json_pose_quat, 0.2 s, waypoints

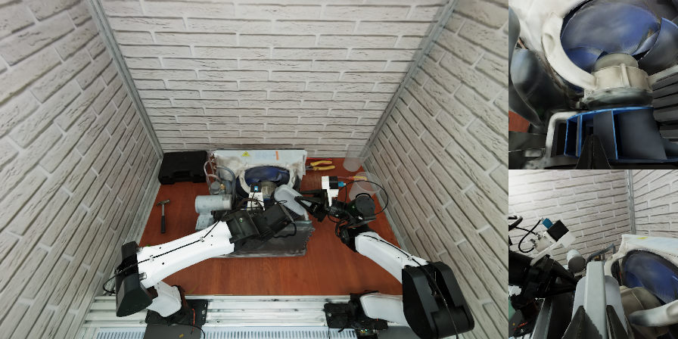R 289 -97 291, 25 96 14, 96 -23 -19, 16. L 267 48 246, 81 2 -59, 2 -100 0, 0. Camera -95 53 861, 66 0 -75, 2 -100 2
{"right": {"position": [0.289, -0.097, 0.291], "rotation": [0.515, -0.558, -0.349, -0.550], "gripper": 0.016}, "left": {"position": [0.267, 0.048, 0.246], "rotation": [0.007, -0.892, -0.009, -0.452], "gripper": 0.000}}

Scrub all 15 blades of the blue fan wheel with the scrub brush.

{"right": {"position": [0.285, -0.089, 0.287], "rotation": [0.529, -0.557, -0.360, -0.529], "gripper": 0.000}, "left": {"position": [0.265, 0.045, 0.238], "rotation": [0.007, -0.898, 0.000, -0.440]}}
